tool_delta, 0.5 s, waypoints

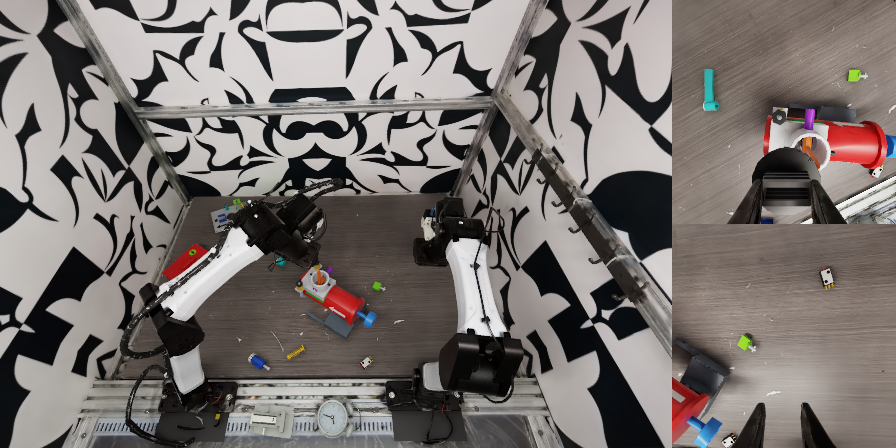R 227 705 436, -9 94 33, 99 10 -1, 23. L -89 661 419, 19 92 33, 88 -1 -47, 31. Camera 921, -2 78 62, 100 2 0

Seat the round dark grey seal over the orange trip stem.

R500500500500500500499 L495527497498499507469
